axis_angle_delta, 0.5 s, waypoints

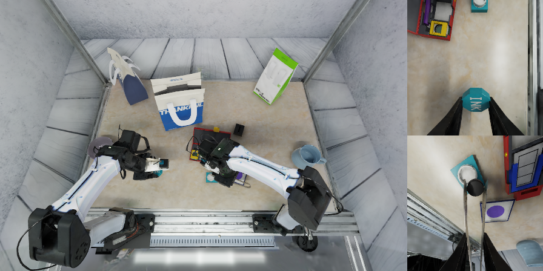R 163 -104 91, -12 -19 -98, 87 -49 -1, 25. L 198 202 79, 0 -43 -90, -100 0 -1, 40. Camera 0 0 850, 43 0 -90, 0 -100 0

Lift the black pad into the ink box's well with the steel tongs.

right position: -0.1 1.6 -0.6; rotation: -0.52 0.55 -0.66 0.8; gripper: 2.0
left position: 0.0 0.0 0.0; gripper: 0.0
